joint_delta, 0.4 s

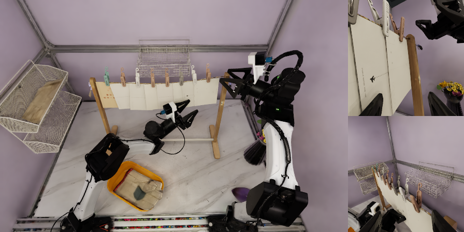R joints -19 82 88 4 -75 16, 378 -252 496, 58 82 3, 81 -57 -10, 66. L joints -44 129 82 80 17 -9, 396 -140 318, 39 -77 50, -89 -45 -2, 60. Camera -119 -52 888, 63 -2 -77, -2 -100 1

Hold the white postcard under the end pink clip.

R500500500500500500501 L477571615417488507499
